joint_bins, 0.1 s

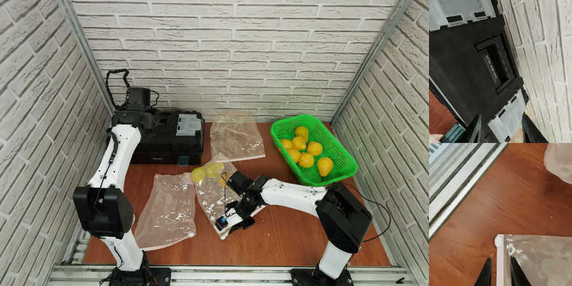R joints 48 102 63 -43 -33 -77, 157 5 56, -34 45 -83, 80 59 0, 21. L joints -2 101 103 -46 -5 -71, 487 297 276, 71 5 -70, 67 -35 65, 44. Camera -120 64 895, 63 0 -78, 0 -100 1

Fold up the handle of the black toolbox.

128 128 128 128 128 128 58 131 134 136 127 130 119 113
